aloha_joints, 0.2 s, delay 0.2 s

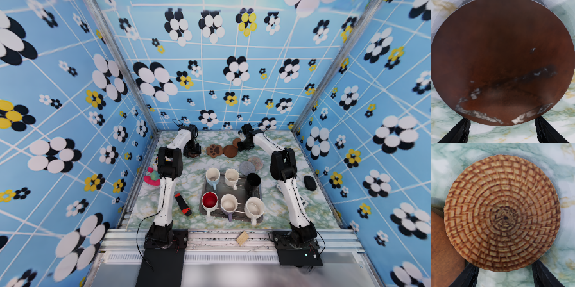R joints 17 149 130 -51 -1 -1, 552 -129 14, 31 11 -94, 32 -95 0, 57. L joints -8 146 129 -73 1 -16, 484 231 19, -2 -2 -100, 12 -99 2, 73. Camera -46 67 798, 64 1 -77, 0 -100 -1
[-0.143, 2.553, 2.253, -1.274, 0.023, -0.271, 0.79, 0.304, 2.595, 2.263, -0.892, -0.013, -0.025, 0.62]

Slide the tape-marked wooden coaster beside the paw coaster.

[-0.137, 2.578, 2.278, -1.261, 0.005, -0.272, 0.78, 0.293, 2.599, 2.256, -0.865, -0.019, -0.043, 0.60]
